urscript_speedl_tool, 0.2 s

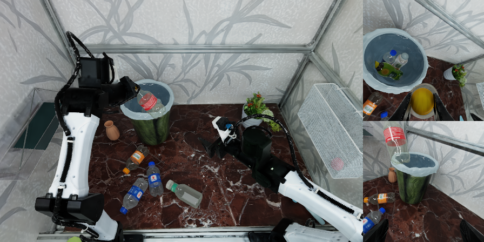R 107 567 421, -63 21 74, 73 -16 67, 90. L -165 454 519, 34 54 77, 84 -55 1, 28. Camera 886, 0 77 64, 100 0 0

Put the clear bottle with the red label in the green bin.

speedl(in_tool([-0.140, 0.163, -0.175, -0.40, -0.35, 0.36]), a=5) # right
rq_move(0) # right
speedl(in_tool([0.015, 0.008, 0.013, -0.04, 0.01, -0.02]), a=5) # left
rq_move(255) # left
